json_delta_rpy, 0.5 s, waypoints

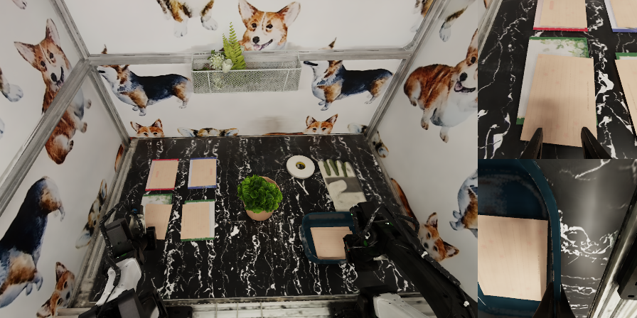R 140 -281 77, 6 4 -100, -100 -4 -6, 2. L 265 378 57, 73 3 -68, 4 -100 0, 40. Camera -121 66 894, 64 -1 -77, -2 -100 -1

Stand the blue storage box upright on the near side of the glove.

{"right": {"position": {"x": 0.6, "y": -7.0, "z": 1.9}, "rotation": {"roll": -2.2, "pitch": -0.5, "yaw": -1.9}, "grip": 0.00}, "left": {"position": {"x": 4.5, "y": -2.4, "z": 6.8}, "rotation": {"roll": 0.1, "pitch": -1.9, "yaw": -1.4}, "grip": 0.45}}
